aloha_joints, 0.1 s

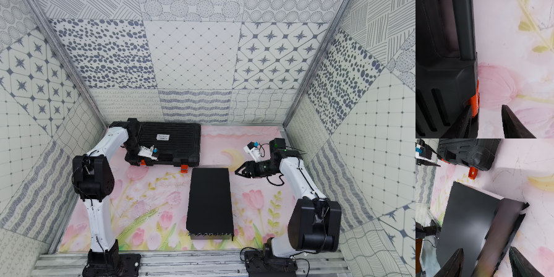R joints -6 86 66 -58 -48 -15, 306 -207 173, 19 72 -67, 32 -69 -65, 49. L joints -4 126 110 -74 -1 88, 429 276 79, -1 -1 -100, -100 5 1, 34. Camera -89 -39 894, 63 -3 -78, -3 -100 2
[-0.078, 2.203, 1.919, -1.284, -0.009, 1.543, 0.39, -0.113, 1.506, 1.155, -1.018, -0.829, -0.263, 0.57]

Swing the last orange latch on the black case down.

[-0.076, 2.231, 1.931, -1.272, -0.011, 1.544, 0.39, -0.113, 1.506, 1.155, -1.018, -0.829, -0.263, 0.58]
